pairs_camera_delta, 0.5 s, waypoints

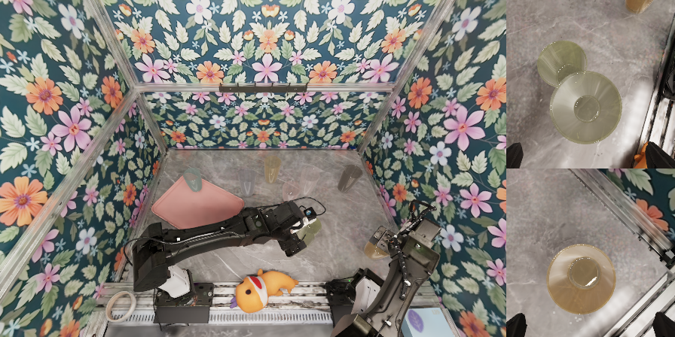R 479 271 719, 34 26 90, 74 53 -43, 93. L 145 223 711, 59 31 75, 37 72 -59, 92. Camera 888, 0 -63 -78

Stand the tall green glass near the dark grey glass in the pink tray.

R: position x=+0 y=+0 z=+0 | L: position x=+30 y=+24 z=+48 rotation rx=+0.3 ry=+0.1 rz=-0.1
